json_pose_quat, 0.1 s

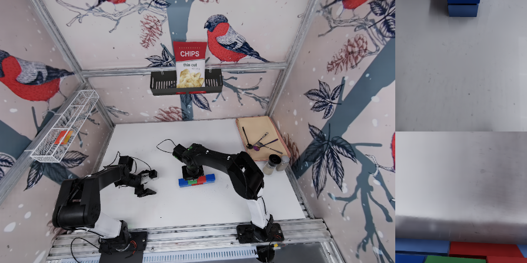R 259 -11 59, 2 3 -100, 10 -99 -3, 0. L 237 196 42, 5 -67 -74, -100 -9 1, 71. Camera -125 -28 871, 66 -2 -75, -5 -100 -2
{"right": {"position": [0.259, -0.011, 0.059], "rotation": [0.014, -0.999, -0.051, -0.010], "gripper": 0.000}, "left": {"position": [0.237, 0.196, 0.042], "rotation": [0.248, 0.691, -0.625, 0.263], "gripper": 0.071}}

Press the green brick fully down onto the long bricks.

{"right": {"position": [0.259, -0.010, 0.025], "rotation": [0.014, -0.999, -0.051, -0.008]}, "left": {"gripper": 0.072}}
